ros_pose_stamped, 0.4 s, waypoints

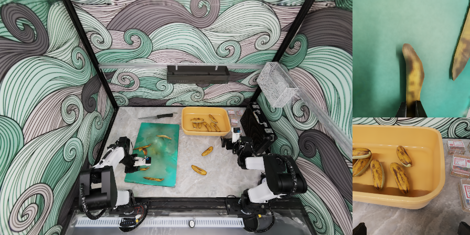R 384 -287 88, 91 14 -39, 13 -99 -3, 93. L 193 289 39, 1 -26 -97, -100 -9 1, 9. Camera -134 62 892, 65 0 -76, 0 -100 0
right_pose: {position: {x: 0.3839, y: -0.2871, z: 0.0883}, orientation: {x: -0.833, y: -0.046, z: -0.549, w: 0.051}}
right_gripper: {position: 0.0934}
left_pose: {position: {x: 0.1933, y: 0.2888, z: 0.0388}, orientation: {x: 0.731, y: -0.670, z: 0.090, w: 0.092}}
left_gripper: {position: 0.0086}

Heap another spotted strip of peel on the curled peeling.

right_pose: {position: {x: 0.3840, y: -0.2871, z: 0.0885}, orientation: {x: -0.833, y: -0.046, z: -0.549, w: 0.051}}
left_pose: {position: {x: 0.2523, y: 0.2878, z: 0.0734}, orientation: {x: 0.788, y: -0.602, z: 0.098, w: 0.080}}
left_gripper: {position: 0.0031}
